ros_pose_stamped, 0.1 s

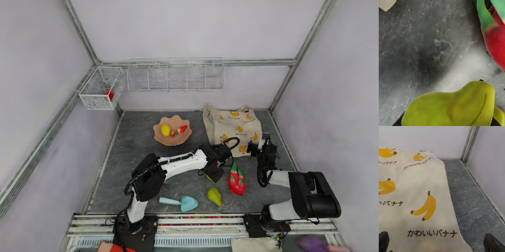R 376 -350 118, 91 -27 -31, -25 -96 11, 96. L 212 -70 85, 11 -20 -97, -74 -67 6, 61. Camera -121 49 882, 64 0 -77, -1 -100 -1
right_pose: {position: {x: 0.3760, y: -0.3502, z: 0.1177}, orientation: {x: 0.805, y: -0.070, z: 0.577, w: 0.117}}
right_gripper: {position: 0.0962}
left_pose: {position: {x: 0.2118, y: -0.0699, z: 0.0852}, orientation: {x: 0.909, y: -0.400, z: 0.091, w: 0.071}}
left_gripper: {position: 0.0605}

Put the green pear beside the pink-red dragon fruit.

right_pose: {position: {x: 0.3760, y: -0.3502, z: 0.1179}, orientation: {x: 0.805, y: -0.071, z: 0.577, w: 0.117}}
left_pose: {position: {x: 0.2107, y: -0.0721, z: 0.0586}, orientation: {x: 0.914, y: -0.396, z: 0.071, w: 0.057}}
left_gripper: {position: 0.0579}
